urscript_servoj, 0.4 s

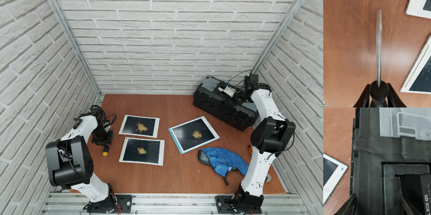R joints -12 127 123 -57 -26 -60, 540 -339 166, 50 34 -80, 76 -61 22, 61. L joints 15 97 67 -62 0 8, 276 375 63, -5 -1 -100, 10 -99 1, 25. Camera -53 65 800, 64 0 -77, 1 -100 1
servoj([-0.2024, 2.2231, 2.1455, -1.0014, -0.4537, -1.0558]) # right
rq_move(90) # right
servoj([0.2611, 1.6984, 1.1651, -1.0823, -0.0073, 0.1454]) # left
rq_move(187) # left

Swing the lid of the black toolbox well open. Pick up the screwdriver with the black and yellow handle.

servoj([-0.1788, 2.0568, 1.9307, -0.8150, -0.3092, -0.8083]) # right
rq_move(197) # right
servoj([0.2612, 1.6451, 1.2130, -1.1477, -0.0052, 0.1368]) # left
rq_move(199) # left
